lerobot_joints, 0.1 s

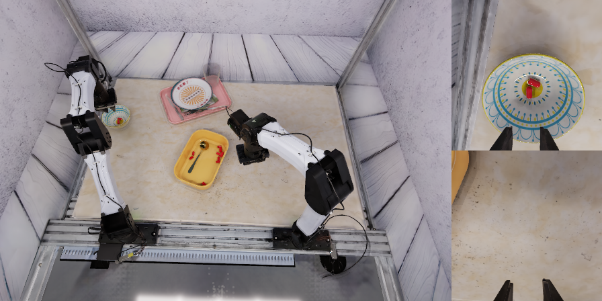R joints 39 97 77 -67 6 25, 256 -124 125, 10 -5 -99, 23 -97 7, 24. L joints 17 144 143 -82 0 0, 484 460 106, 12 4 -99, 31 -95 0, 21. Camera -165 -37 951, 48 1 -87, 3 -100 1
{"right_j1.pos": 39.2, "right_j2.pos": 96.8, "right_j3.pos": 76.7, "right_j4.pos": -67.5, "right_j5.pos": 6.5, "right_j6.pos": 24.6, "right_grip.pos": 28, "left_j1.pos": 17.2, "left_j2.pos": 144.0, "left_j3.pos": 142.8, "left_j4.pos": -81.7, "left_j5.pos": 0.0, "left_j6.pos": 0.5, "left_grip.pos": 25}

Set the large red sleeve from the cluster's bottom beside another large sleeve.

{"right_j1.pos": 49.4, "right_j2.pos": 109.1, "right_j3.pos": 91.8, "right_j4.pos": -78.2, "right_j5.pos": 0.8, "right_j6.pos": 28.3, "right_grip.pos": 27, "left_j1.pos": 17.4, "left_j2.pos": 144.1, "left_j3.pos": 143.4, "left_j4.pos": -81.9, "left_j5.pos": 0.5, "left_j6.pos": 1.2, "left_grip.pos": 25}
